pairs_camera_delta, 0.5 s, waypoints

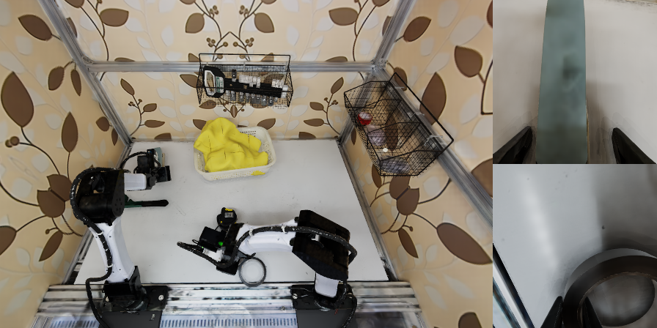R -65 351 792, -15 60 79, 25 -75 62, 18. L -408 43 1046, -12 -8 99, 99 -13 11, 77. Camera 859, 0 -63 -77

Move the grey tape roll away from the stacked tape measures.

R: position x=+98 y=-87 z=+28 rotation rx=+0.8 ry=+12.8 rz=+17.3 grip=-18 | L: position x=-5 y=-16 z=-2 rotation rx=+2.4 ry=+0.0 rz=-0.1 grip=+1
